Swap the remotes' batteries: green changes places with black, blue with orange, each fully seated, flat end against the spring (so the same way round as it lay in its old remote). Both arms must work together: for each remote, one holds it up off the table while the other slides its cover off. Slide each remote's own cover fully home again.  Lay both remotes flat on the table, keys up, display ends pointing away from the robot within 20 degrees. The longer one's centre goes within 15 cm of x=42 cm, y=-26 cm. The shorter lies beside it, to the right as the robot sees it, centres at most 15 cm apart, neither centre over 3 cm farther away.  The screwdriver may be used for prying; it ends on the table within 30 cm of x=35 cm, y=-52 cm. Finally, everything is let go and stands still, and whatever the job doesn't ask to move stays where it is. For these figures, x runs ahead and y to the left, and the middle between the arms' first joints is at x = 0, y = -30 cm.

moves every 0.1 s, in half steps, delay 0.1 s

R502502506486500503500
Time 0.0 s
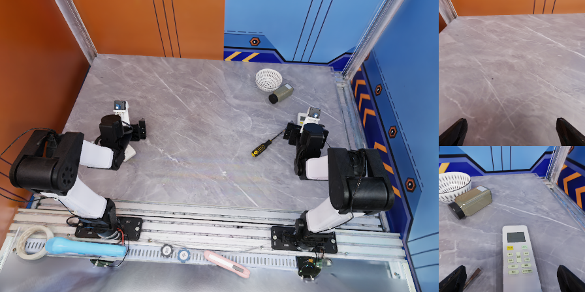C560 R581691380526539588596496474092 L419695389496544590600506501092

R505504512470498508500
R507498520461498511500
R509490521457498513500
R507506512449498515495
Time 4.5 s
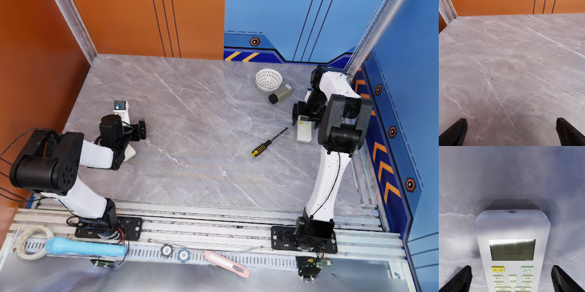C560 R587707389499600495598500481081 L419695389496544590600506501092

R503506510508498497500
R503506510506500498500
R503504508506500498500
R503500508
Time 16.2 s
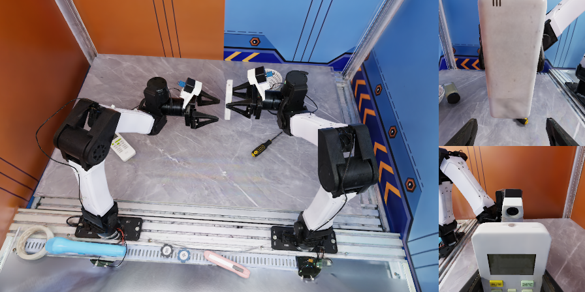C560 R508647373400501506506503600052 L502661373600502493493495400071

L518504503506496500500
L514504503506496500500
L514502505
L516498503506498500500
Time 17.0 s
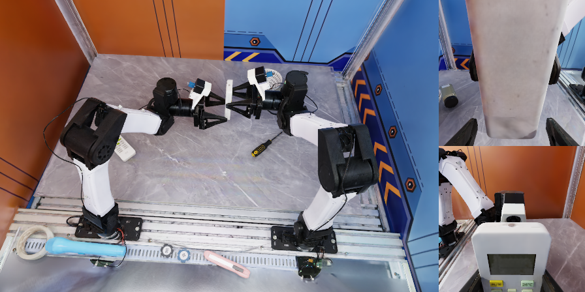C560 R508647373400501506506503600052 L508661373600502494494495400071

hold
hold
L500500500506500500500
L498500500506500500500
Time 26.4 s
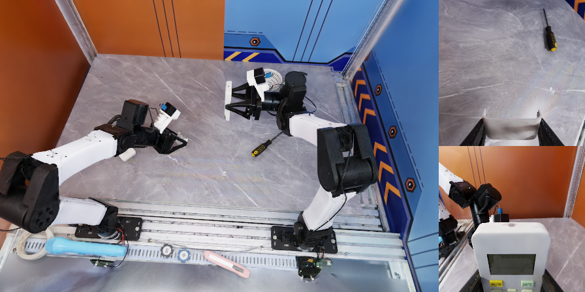C560 R508648373400501506506503600052 L470685358569566530562466429051

R500492500 L457538481465464540490
R500492500 L459534483467462540490
R500494500 L459534481467462542490
R500494500 L458534479465462542490
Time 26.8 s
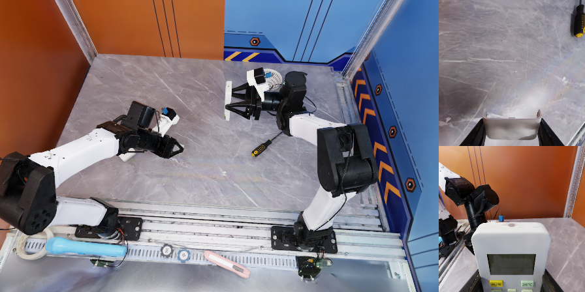C560 R508648373400501506506503600052 L466689355553580527577468445051

R500494500 L458538479463460543490
R500494500 L458542475463460545490
R500494500 L458542473461460545490
L458538471463462547490
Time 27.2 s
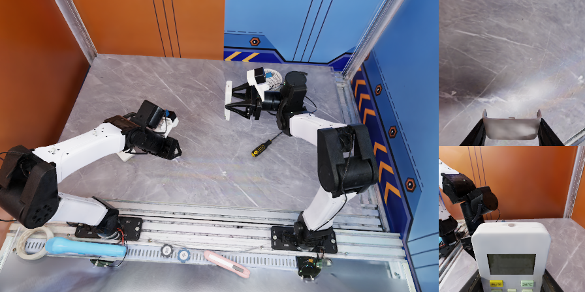C560 R508647373400501506506503600052 L463693351534592521590475464051

L458536473463462547490
L458538469463462547490
L456540467463462547490
L460532473471470538490
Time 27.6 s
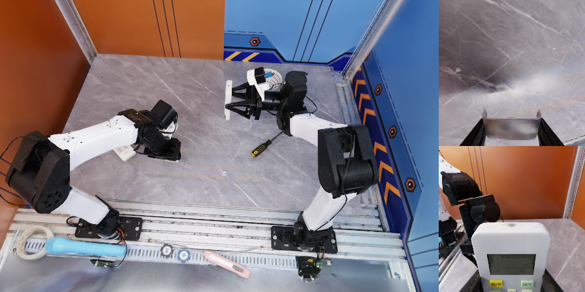C560 R508647373400501506506502600052 L461697348516598510597486482051

L462530476478478532490
L467526482484484525490
L471528484486490523490
L473530486485492521490
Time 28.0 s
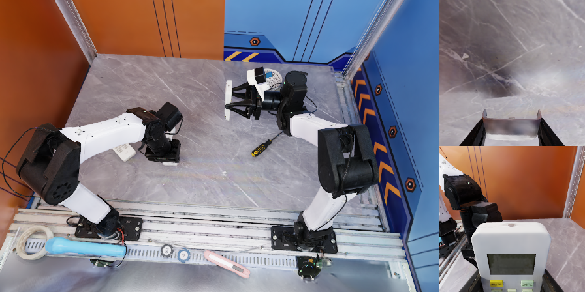C560 R508647373400501506506503600052 L460700347510599506599491491051

L475532484485492521490
L475532484487492521490
L475530486487494521490
L475526486489496519490
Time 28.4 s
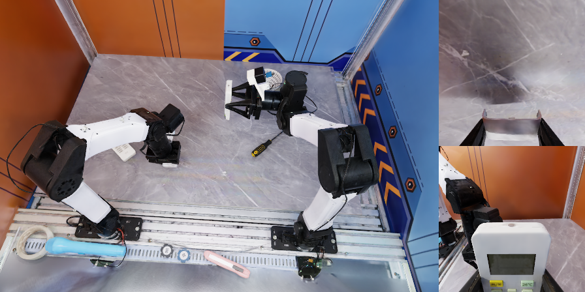C560 R508647373400501506506502600052 L459702347508600504599493493051

L473522486489498519490
L475518486491498519490
L475518486491498519490
L475518486491498517490
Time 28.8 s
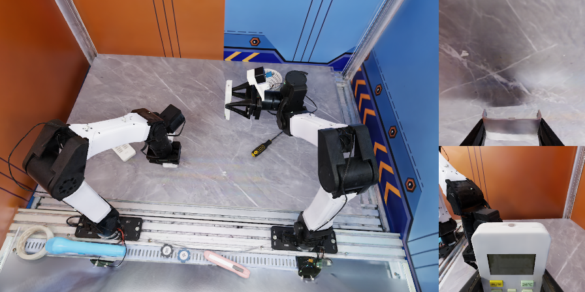C560 R508647373400501506506502600052 L459702347507600503600494494051

L477514488491498515490
L481508489493498511490
L487502493494498506490
L494500496
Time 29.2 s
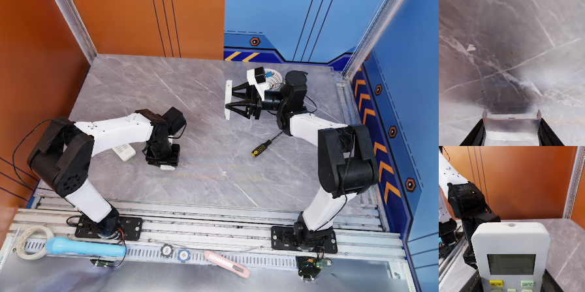C560 R508647373400501506506502600052 L457705345500600500600500495051

hold
L502498504
L502498504
L504498504
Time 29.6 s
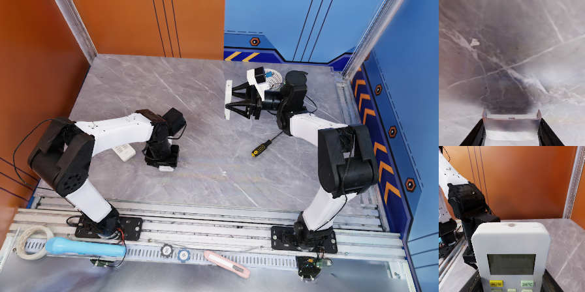C560 R508647373400501506506502600052 L456705344499600499600501495051

L504498504
L504498502
hold
hold
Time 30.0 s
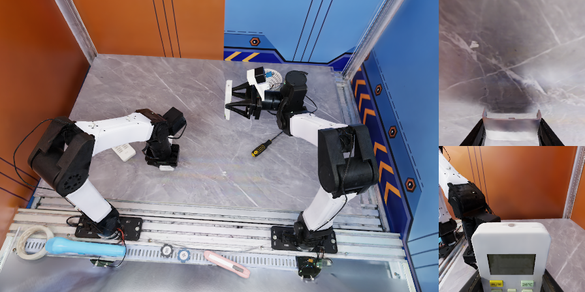C560 R508647373400501506506502600052 L456705345499600499600501495051

hold
L500506500
L500512500
L500518500
L502522500
L500526498
L498528494
L495530492
